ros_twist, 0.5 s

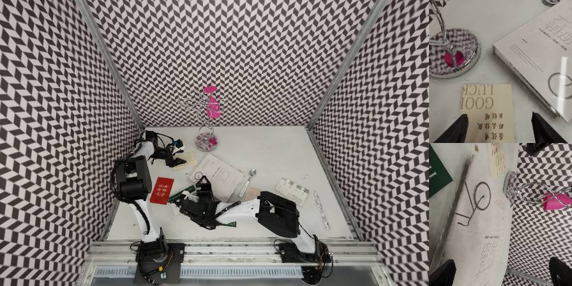R 266 119 90, 94 2 -34, 34 5 94, 92. L 435 249 93, 26 -75 -61, -96 -28 -6, 67. Camera -108 61 881, 63 1 -78, 0 -100 -1

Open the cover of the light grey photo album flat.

right_twist: {linear: {x: 0.004, y: 0.003, z: -0.029}, angular: {x: -0.06, y: 0.10, z: 0.01}}
right_gripper: {position: 0.093}
left_twist: {linear: {x: 0.000, y: 0.000, z: 0.000}, angular: {x: 0.00, y: 0.00, z: 0.00}}
left_gripper: {position: 0.067}
